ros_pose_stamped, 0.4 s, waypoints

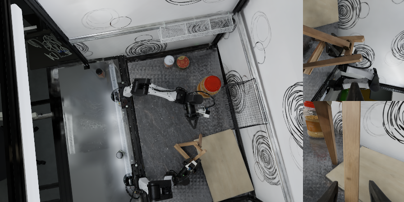R 409 -230 105, 80 59 -11, 60 -79 15, 45. L 406 -22 251, 0 -98 -19, 8 -19 98, 0. Camera 139 -16 1537, 3 15 -99, 98 -18 0
right_pose: {position: {x: 0.4088, y: -0.2300, z: 0.1051}, orientation: {x: -0.690, y: -0.284, z: -0.646, w: 0.159}}
right_gripper: {position: 0.0452}
left_pose: {position: {x: 0.4059, y: -0.0218, z: 0.2513}, orientation: {x: 0.771, y: 0.032, z: -0.024, w: 0.636}}
left_gripper: {position: 0.0000}

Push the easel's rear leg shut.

right_pose: {position: {x: 0.4126, y: -0.2290, z: 0.1069}, orientation: {x: -0.689, y: -0.276, z: -0.651, w: 0.157}}
right_gripper: {position: 0.0464}
